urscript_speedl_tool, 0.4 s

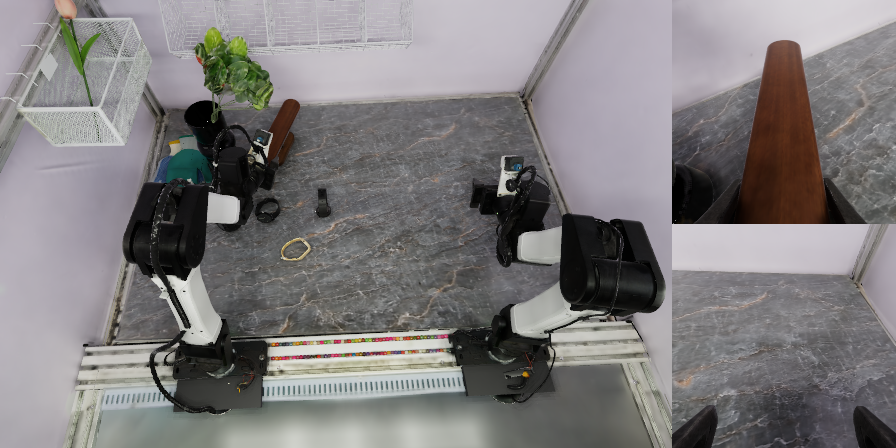R 378 762 505, 3 38 92, 100 -5 -1, 91. L -203 765 596, 18 41 89, 93 24 -30, 50. Camera 841, -2 89 46, 100 2 0

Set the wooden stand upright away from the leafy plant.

speedl(in_tool([0.000, 0.000, 0.000, 0.00, 0.00, 0.00]), a=5) # right
rq_move(0) # right
speedl(in_tool([-0.001, -0.001, 0.000, -0.01, 0.01, 0.01]), a=5) # left
rq_move(232) # left
